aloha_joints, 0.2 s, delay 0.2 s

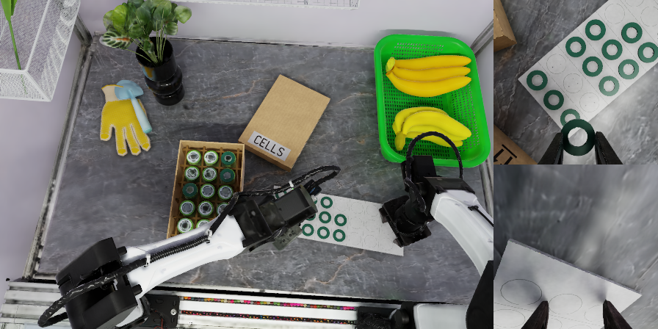R joints 2 90 48 -54 -1 67, 213 -296 19, -11 1 -99, -91 -41 10, 50. L joints -60 96 67 -36 -5 -10, 209 -25 90, 27 -30 -91, -75 -66 0, 29. Camera 43 53 901, 34 2 -94, 6 -100 0
[-1.044, 1.674, 1.168, -0.636, -0.092, -0.174, 0.32, 0.037, 1.572, 0.830, -0.951, -0.014, 1.169, 0.55]

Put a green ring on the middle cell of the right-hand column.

[-0.873, 1.340, 1.245, -0.887, -0.054, -0.041, 0.28, 0.037, 1.576, 0.821, -0.939, -0.008, 1.178, 0.55]
